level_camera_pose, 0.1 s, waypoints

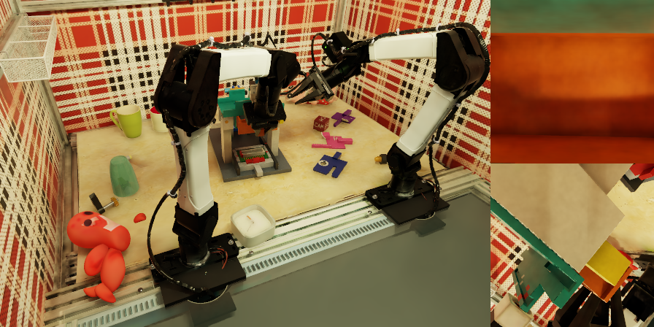R 152 410 914, -86 47 -21, 50 64 -59, 17. L 42 466 818, -9 92 39, 97 0 23, 18. Camera 640, 0 58 82, 100 0 0
R538602478414547479550564441017 L510617454491592539597500523018

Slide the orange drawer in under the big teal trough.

R538602479414547478550564442016 L510617457490591541597500523000
